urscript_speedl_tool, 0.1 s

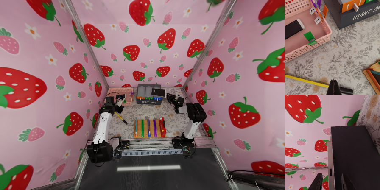R 309 753 620, -44 6 90, 0 100 -7, 32. L -201 688 408, 29 77 57, 88 1 -47, 0. Camera 893, 0 77 63, 100 0 0

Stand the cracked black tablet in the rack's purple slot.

speedl(in_tool([0.000, 0.000, 0.000, 0.00, 0.00, 0.00]), a=5) # right
rq_move(168) # right
speedl(in_tool([0.002, 0.004, 0.002, 0.00, 0.00, 0.00]), a=5) # left
rq_move(255) # left
